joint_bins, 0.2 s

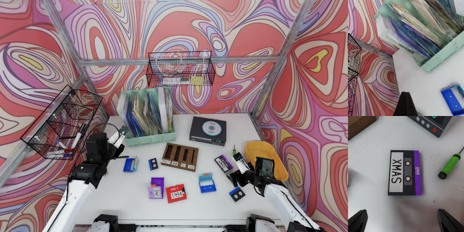R joints -14 62 23 -19 -25 -35, 260 -291 60, 59 31 -75, 48 -88 2, 89. L joints -5 55 52 -25 -10 41, 327 305 269, 88 10 -47, -26 -73 -63, 0. Camera -89 3 843, 70 3 -71, 1 -100 -3

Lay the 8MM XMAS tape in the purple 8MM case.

129 129 130 126 128 127 254 128 128 128 128 128 128 0
